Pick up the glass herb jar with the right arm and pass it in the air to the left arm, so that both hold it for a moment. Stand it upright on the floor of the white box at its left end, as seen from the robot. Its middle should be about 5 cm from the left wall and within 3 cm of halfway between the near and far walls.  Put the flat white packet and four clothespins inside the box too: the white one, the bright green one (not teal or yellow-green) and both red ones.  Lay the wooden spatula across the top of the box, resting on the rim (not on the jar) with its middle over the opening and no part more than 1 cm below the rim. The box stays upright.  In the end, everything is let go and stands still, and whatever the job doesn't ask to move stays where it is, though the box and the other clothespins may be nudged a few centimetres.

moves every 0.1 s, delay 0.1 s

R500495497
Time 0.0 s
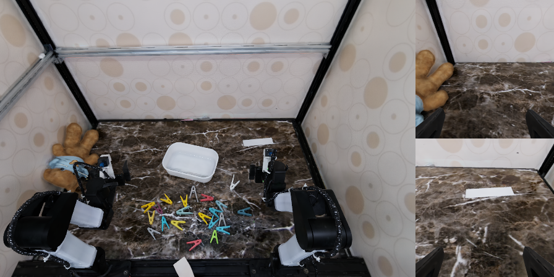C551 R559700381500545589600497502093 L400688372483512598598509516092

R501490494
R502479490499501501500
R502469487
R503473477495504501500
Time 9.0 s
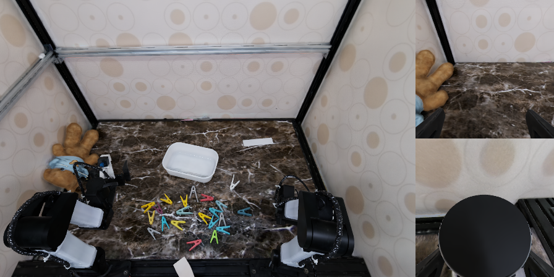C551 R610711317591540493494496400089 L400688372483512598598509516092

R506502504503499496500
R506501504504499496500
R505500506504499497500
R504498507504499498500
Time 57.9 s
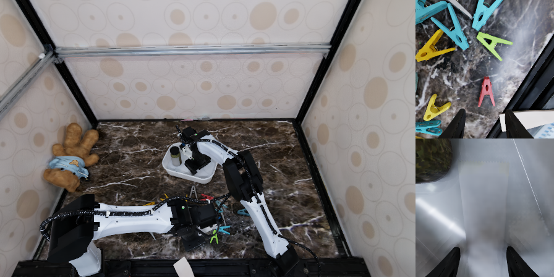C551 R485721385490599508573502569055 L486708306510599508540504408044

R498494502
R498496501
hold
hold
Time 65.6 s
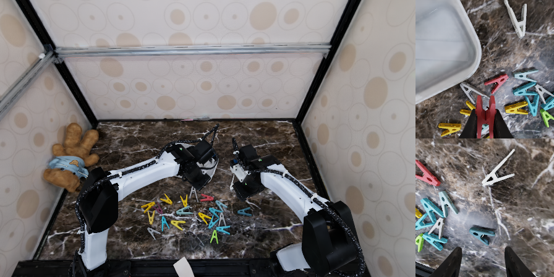C551 R530698341489599513589504545051 L491694358517596524574503432016

R477504475502524499500 L502487542503495497490
R476505474502524499500 L502488542504495498490
R477505474502525499500 L502489541503495498490
R477506474502525500494 L502491543503495498490
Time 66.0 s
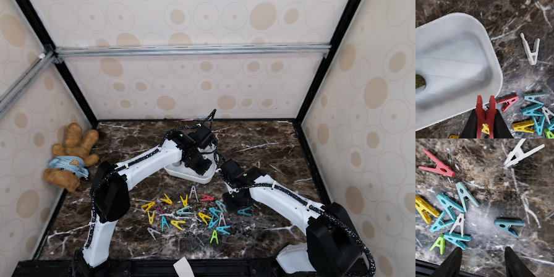C551 R521702331493599512595503531051 L493691372518594528579503438016

R477506474502525500494 L502494544503494498490
R477508474501525499495 L502502543503494499490
R476509474501525499500 L503509541503494499490
R477510475501524499500 L503522532502495500490
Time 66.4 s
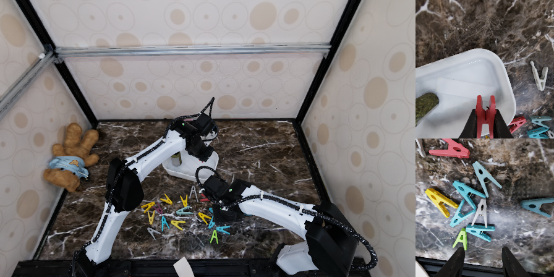C551 R513705320496599511599502514044 L495691386519593532582502443016

R477509476501524499500 L501532524501497501490
R482505483502521500500 L499535516
R487502490503517500500 L501531514503499499490
R489497497504513501500 L500525513504499498490
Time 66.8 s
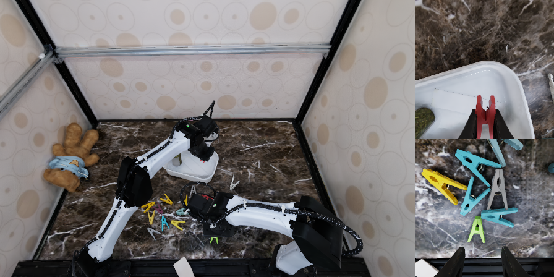C551 R507709312499600509600501497044 L495703390516594530583503445016

R492495502504509501500 L501520512505499498490
R494495504505506500500 L502512512506499497490
R495494506505504500500 L502508511506499497490
R496494506505502500500 L501504510505499497490
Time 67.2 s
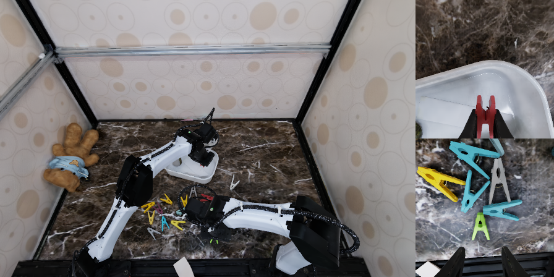C551 R507710310500600509600501491044 L494712390516594529584503445016

R496493507505502500500 L501499510506499497490
R496493507505501500500 L501497509506499497490
R497494505504501500500 L499498508505499498490
R500497503 L499495508505499498490
